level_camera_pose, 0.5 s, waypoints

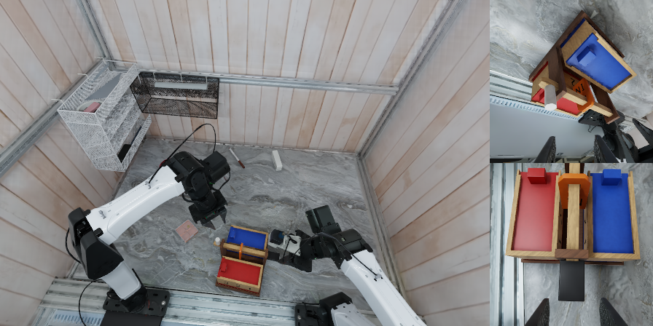R 128 725 239, -60 79 12, 21 1 98, 41. L -70 654 308, 30 94 -18, 85 -17 50, 33. Camera 880, 1 77 64, 100 -2 0
R532681310440579512521501598041 L482664327530594482585483550033

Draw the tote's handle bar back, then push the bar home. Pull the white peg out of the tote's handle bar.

R532681310440579512520500598042 L477672323536588469565500576032
